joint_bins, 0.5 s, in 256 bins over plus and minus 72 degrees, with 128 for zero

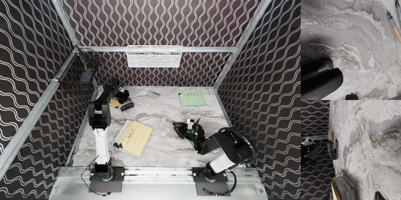R joints 23 92 10 61 -20 83, 293 -124 70, 69 64 -34, -25 -23 -94, 45. L joints -1 131 111 -51 34 -30, 514 215 90, 27 -54 -80, 33 -73 60, 0. Camera -118 53 879, 63 0 -78, 0 -100 0

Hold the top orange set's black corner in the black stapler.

177 143 127 148 150 136 126 128 128 128 128 128 128 0
